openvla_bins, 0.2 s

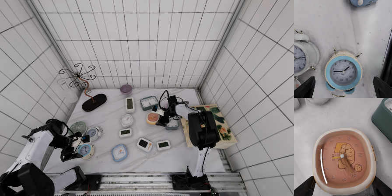R 86 158 864, -58 43 69, 26 -71 66, 90. L -387 297 676, 34 56 75, 21 74 -65, 91. Camera 800, 0 -65 -76

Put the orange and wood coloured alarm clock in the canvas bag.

133 130 125 128 148 151 237 128 128 128 128 128 128 255
